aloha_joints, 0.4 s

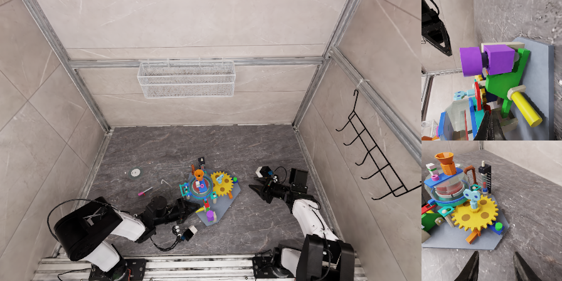R joints -15 69 30 -12 -57 -46, 286 -233 137, 54 73 -42, 80 -59 1, 39. L joints -43 94 13 60 23 99, 215 11 72, 36 -88 -32, -12 29 -95, 0. Camera -104 -50 896, 64 0 -77, -2 -100 -1
[-0.748, 1.643, 0.232, 1.044, 0.409, 1.728, 0.00, -0.254, 1.196, 0.529, -0.212, -0.994, -0.806, 0.43]

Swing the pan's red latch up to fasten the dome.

[-0.748, 1.644, 0.229, 1.060, 0.410, 1.726, 0.00, -0.254, 1.196, 0.529, -0.212, -0.994, -0.806, 0.44]
